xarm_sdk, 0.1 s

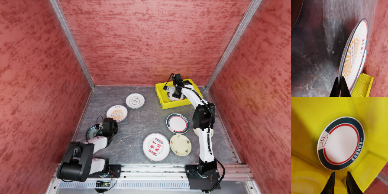R 547 -214 123, 47 -16 -87, 80 -32 50, 17. L 317 285 47, 80 -1 -60, 60 -1 80, 5. Camera -121 59 889, 64 -1 -77, 0 -100 1
right.set_servo_cartesian([547.2, -213.5, 122.6, 149.9, -1.2, 69.0])
right.set_gripper_position(161)
left.set_servo_cartesian([317.3, 284.9, 47.4, 127.2, -0.2, 89.4])
left.set_gripper_position(43)

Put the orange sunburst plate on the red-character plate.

right.set_servo_cartesian([520.8, -214.1, 157.9, 151.6, 0.0, 64.6])
right.set_gripper_position(214)
left.set_servo_cartesian([316.2, 256.6, 78.6, 127.1, -0.3, 80.7])
left.set_gripper_position(0)
